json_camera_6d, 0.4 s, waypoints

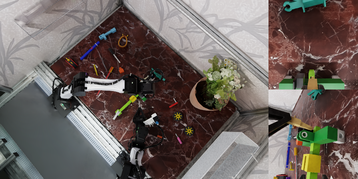R 37 126 1083, 1 -85 53, 33 50 80, 17. L 56 -12 1081, 29 -7 95, 69 71 -16, 11. Camera 1166, 0 -21 -98
{"right": {"position": [0.037, 0.126, 1.083], "rotation": [0.944, -0.168, -0.285, 0.331, 0.499, 0.801], "gripper": 0.017}, "left": {"position": [0.056, -0.012, 1.081], "rotation": [0.663, -0.705, -0.252, 0.690, 0.706, -0.159], "gripper": 0.011}}

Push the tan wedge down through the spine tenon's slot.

{"right": {"position": [0.037, 0.126, 1.083], "rotation": [0.944, -0.169, -0.284, 0.330, 0.499, 0.801], "gripper": 0.017}, "left": {"position": [0.053, -0.012, 1.082], "rotation": [0.666, -0.705, -0.245, 0.694, 0.705, -0.143], "gripper": 0.000}}
